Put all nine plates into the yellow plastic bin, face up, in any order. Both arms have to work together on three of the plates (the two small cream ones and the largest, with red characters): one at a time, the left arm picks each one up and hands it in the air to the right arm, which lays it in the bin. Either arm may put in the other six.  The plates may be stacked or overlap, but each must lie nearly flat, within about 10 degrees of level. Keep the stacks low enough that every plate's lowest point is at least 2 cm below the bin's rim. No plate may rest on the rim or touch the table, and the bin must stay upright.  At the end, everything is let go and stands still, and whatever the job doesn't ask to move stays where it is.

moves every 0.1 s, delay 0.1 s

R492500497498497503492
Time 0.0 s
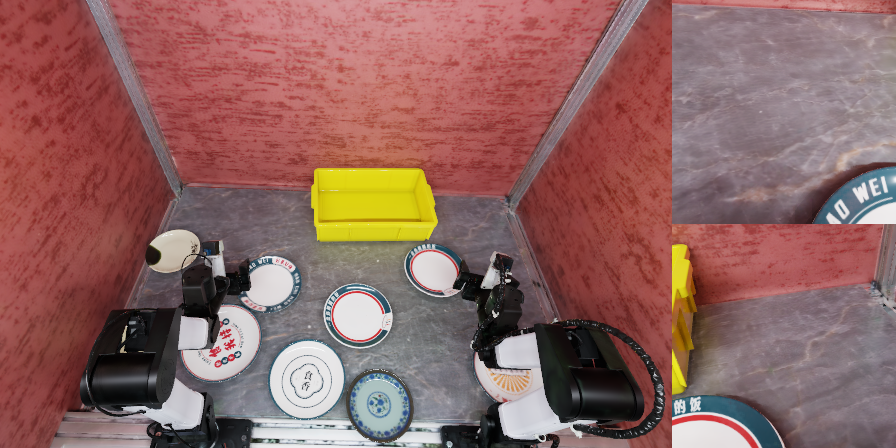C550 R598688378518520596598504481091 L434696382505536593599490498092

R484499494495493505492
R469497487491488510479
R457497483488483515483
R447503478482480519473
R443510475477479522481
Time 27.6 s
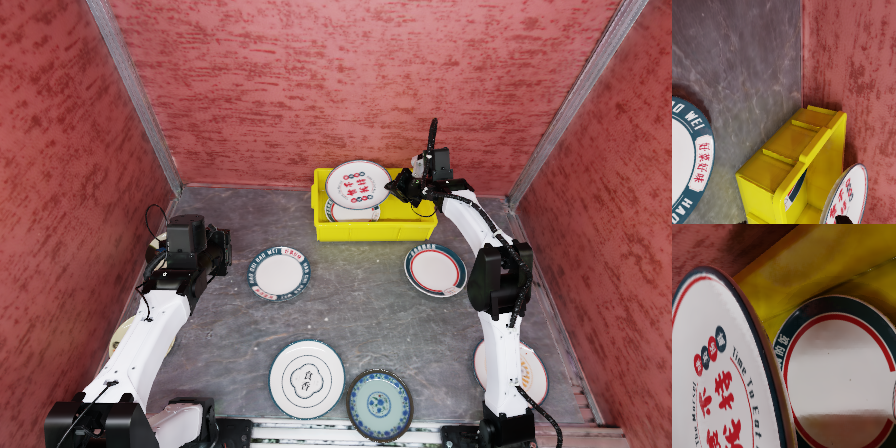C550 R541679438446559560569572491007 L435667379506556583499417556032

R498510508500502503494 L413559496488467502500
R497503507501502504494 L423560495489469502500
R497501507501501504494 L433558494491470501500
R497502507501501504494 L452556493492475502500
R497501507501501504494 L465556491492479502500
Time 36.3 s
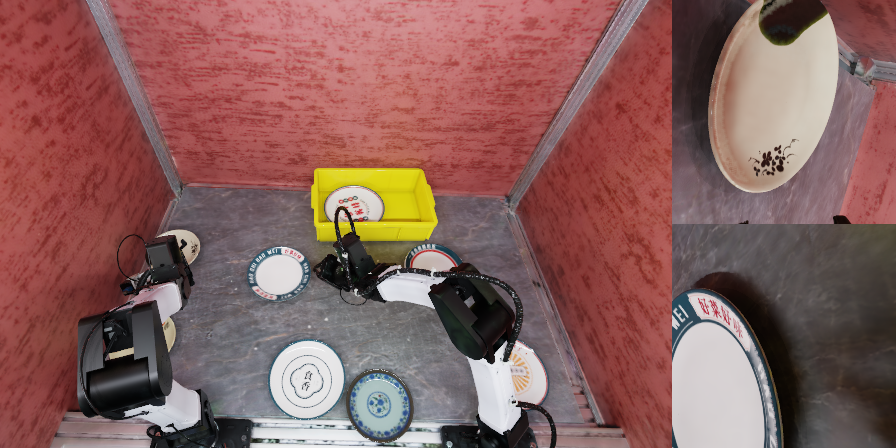C550 R492712384443567546574567495027 L398697381462562569470421554032

R485508508506500505500
R486509506504500503500
R486511503
R485514501
R484514499
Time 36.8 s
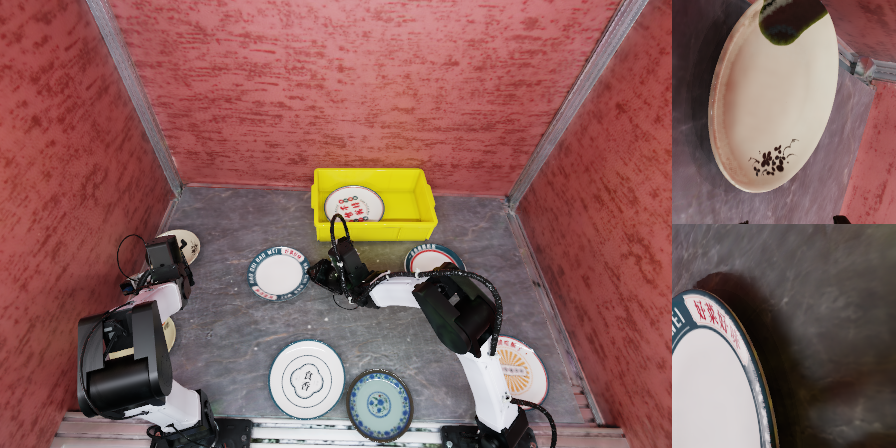C550 R487715386439561550570571499027 L398697381462562569470421554032

R484515497498501498500
R485515496497501497500
R486515495496501497500
R491515495496501497491
R496515494496500496491
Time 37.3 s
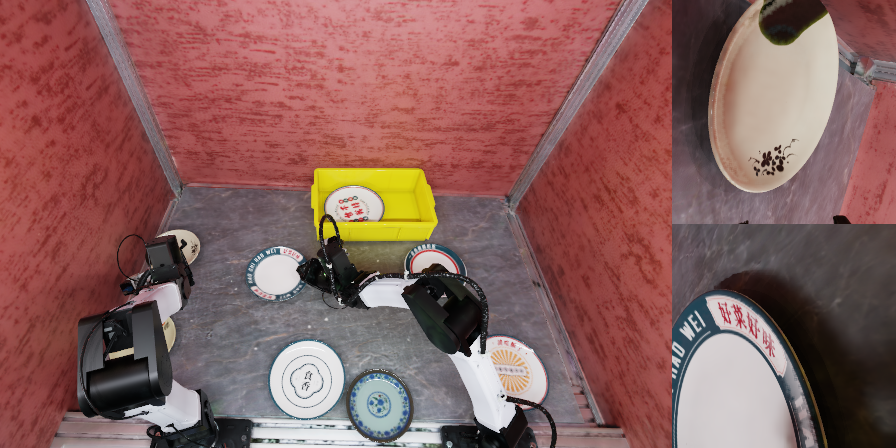C550 R480715387438559552569572500026 L398697381462562569470421554032

R500514494496500496476
R500512495496499497481
R499509496497499498492
R502512494497499496493
R505506493497499494494
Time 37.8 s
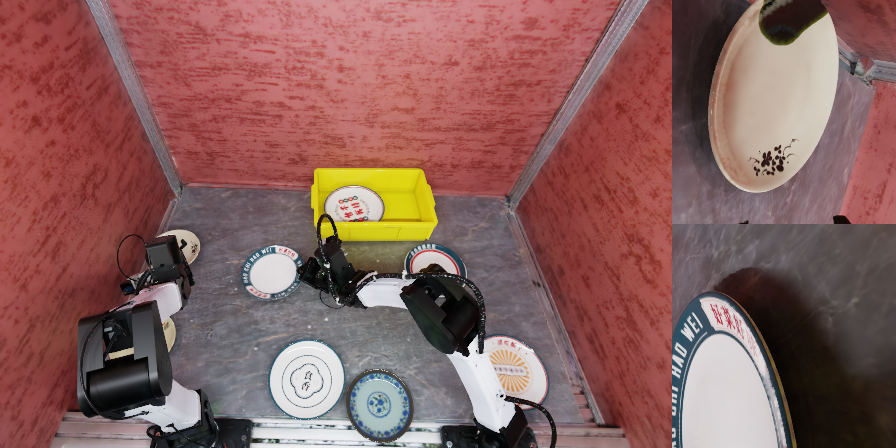C550 R479714387437558552568573500007 L398697381462562569470421554032

R505497493497499494494
R505475493497499495494
R505454494498499495494
R506439496499499496494
R507431500
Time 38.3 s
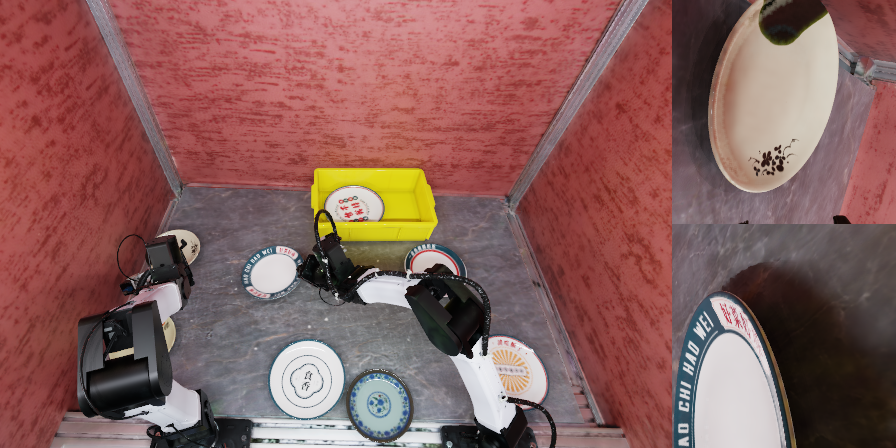C550 R479710386440563549571570497005 L398697381462562569470421554032

R511420513504500502495
R514404526507500507496
R520395538510500511496
R527388548513502515496
R536395551513503516496
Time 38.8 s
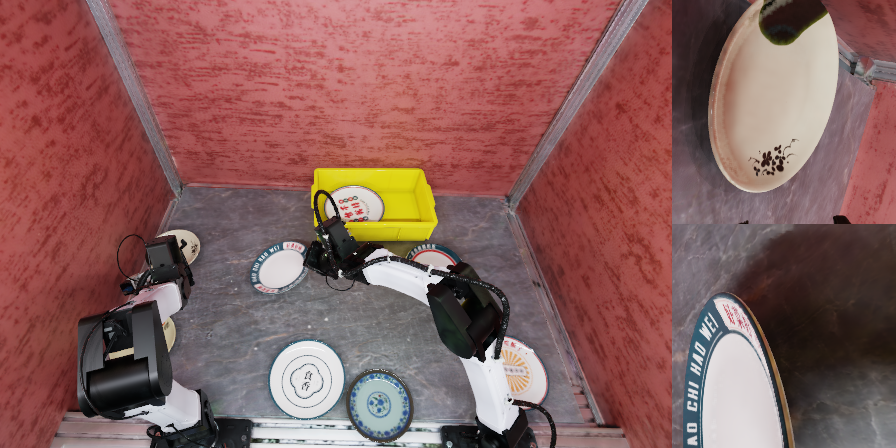C550 R486698389446572544577563493005 L398697381462562569470421554032

R540405549511503516496
R546418550510503515496
R552425553510504515496
R556433557511504515496
R558442559511504514496
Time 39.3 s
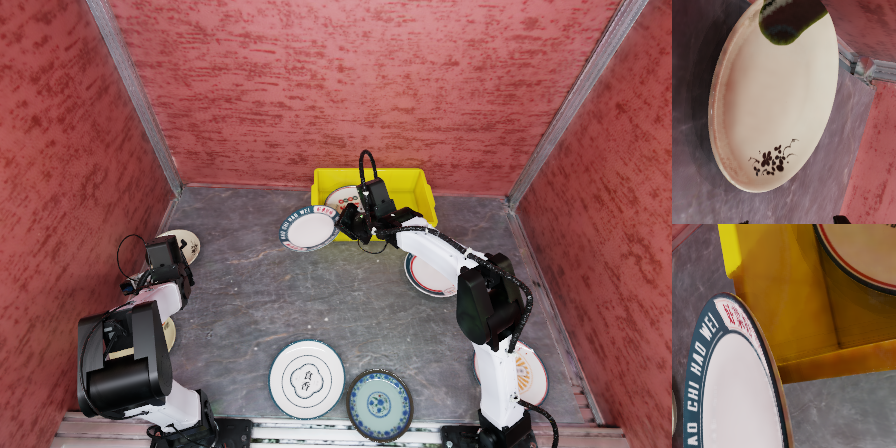C550 R507683408446568550572568485005 L398697381462562569470421554032

R556455561512502512496
R555469560511501509496
R548478555511499507496
R542479550512498506496
R527479539513497505496
